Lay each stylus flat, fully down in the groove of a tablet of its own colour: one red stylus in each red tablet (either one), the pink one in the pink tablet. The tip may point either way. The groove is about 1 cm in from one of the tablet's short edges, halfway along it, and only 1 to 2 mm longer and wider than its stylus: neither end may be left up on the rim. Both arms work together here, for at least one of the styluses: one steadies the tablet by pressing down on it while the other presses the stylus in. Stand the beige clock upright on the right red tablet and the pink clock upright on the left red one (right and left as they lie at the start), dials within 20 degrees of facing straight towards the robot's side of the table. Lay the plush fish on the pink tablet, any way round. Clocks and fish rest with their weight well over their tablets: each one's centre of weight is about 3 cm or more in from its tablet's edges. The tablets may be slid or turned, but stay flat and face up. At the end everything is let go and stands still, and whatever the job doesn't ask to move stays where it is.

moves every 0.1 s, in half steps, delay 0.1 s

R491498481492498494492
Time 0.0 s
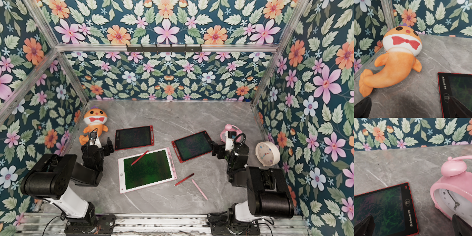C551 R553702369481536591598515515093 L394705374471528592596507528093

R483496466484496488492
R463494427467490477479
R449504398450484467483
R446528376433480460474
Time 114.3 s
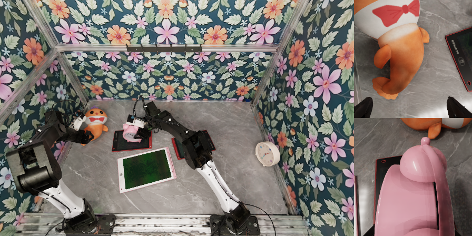C551 R439712389427568505507500600070 L374704380514585551597500474090

R489484488494492508500
R486480488495492511500
R485476490496492512500
R504460488496494512500
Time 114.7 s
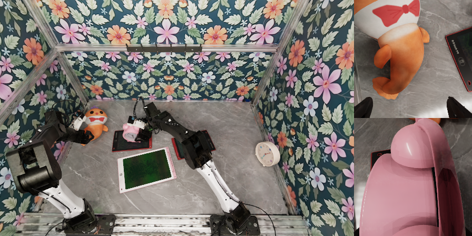C551 R440714389429570505508500600082 L374704380514585551597500474090

R521448488497498510500
R555422488499502509500
R581376493505506511500
R561370504511506512500
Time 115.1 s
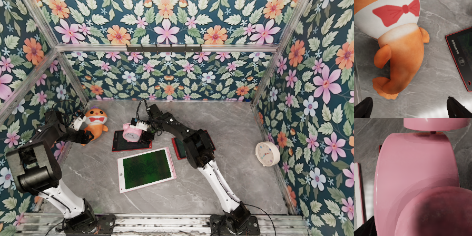C551 R445715385430571500508508599082 L374704380514585551597500474090

R544374507514504515500
R533402499511502512500
R520444485504498508500
R511460488504498505500
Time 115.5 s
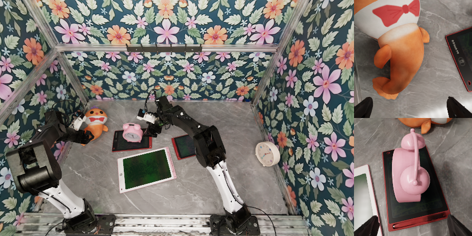C551 R454701387427568506512504599082 L374704380514585551597500474090

R501462491505496506500
R500460493505498506500
R500460493505498506500
R500460493505498506500
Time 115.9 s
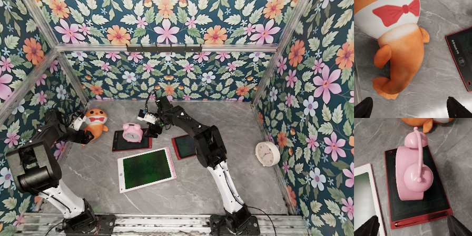C551 R455701386427568505511505599082 L374704380514585551597500474090

R499462494505498506500
R498468499505498506500
R497484500
hold
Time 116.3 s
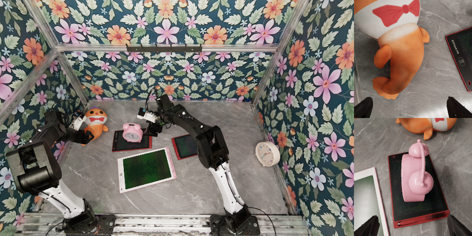C551 R455695386425566506510502599082 L374704380514585551597500474090

R502510501
R502510501
R502506501
R500504503
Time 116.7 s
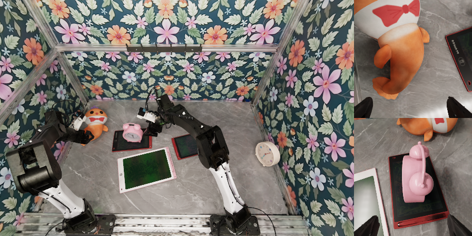C551 R455695386425565506510502599082 L374704380514585551597500474090

R502506501
R500504500
R500504500
R500504500
R500504500
R511500498497502498500
R522496496496504495500
R557486489490510490500
R586472482485514487500
R621448475483520483500
R640434472481522479500
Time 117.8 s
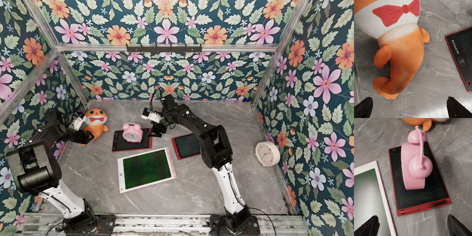C551 R465694385428569506516508598082 L374704380514585551597500474090

R652442465477524477500
R656458459474526472500
R661482449470526469500
R661492445469526468500
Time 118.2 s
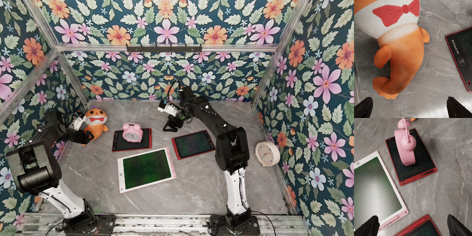C551 R486684384434574510529513595082 L374704380514585551597500474090

R662496443469526468500
R661492445470526469500
R662492443472526470500
R662492441472526470500
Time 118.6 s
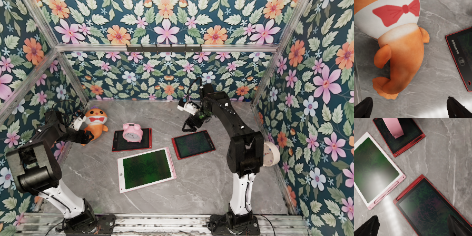C551 R511681380445583511546519587082 L374704380514585551597500474090

R661496438472526470500
R659498438472526470500
R657502437474526472500
R657504437474526472500
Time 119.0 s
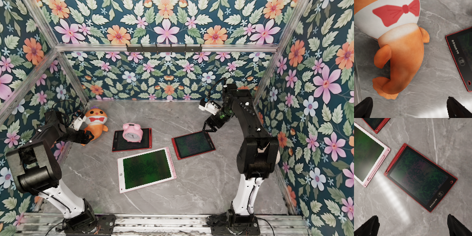C551 R537680376456589512562521576082 L374704380514585551597500474090

R656504439476526471500
R654504438478526472500
R652502441478524472500
R651502442480524473500
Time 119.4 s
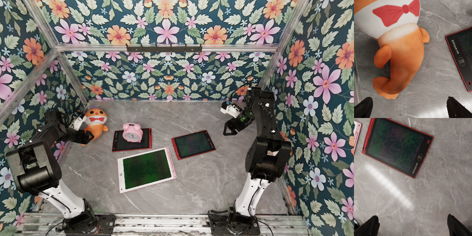C551 R563681370469594510577519561082 L374704380514585551597500474090

R650508447481526472500
R651520450480526473500
R647534452478526475500
R644542455480526476500
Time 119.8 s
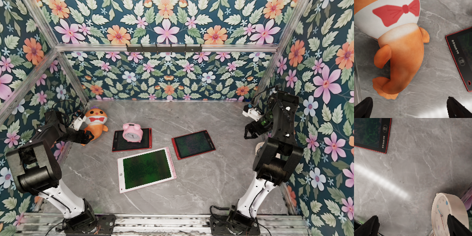C551 R588681364482598511588510546082 L374704380514585551597500474090

R626542464482522480500
R608536471487518481500
R577526481489512485500
R554518486489508488500
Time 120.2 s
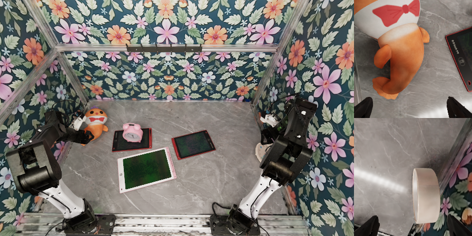C551 R609687359493599508595504531082 L374704380514585551597500474090

R530512492490504493500
R516510494491500496500
R507510493491500499500
R506510492491500499500
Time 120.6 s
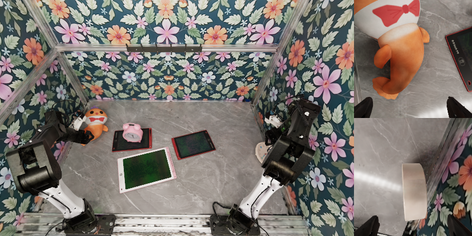C551 R612688359496600508595501530082 L374704380514585551597500474090

R506510492491500499500
R506510492491500499500
R503508492491500499500
R500506493493500500500
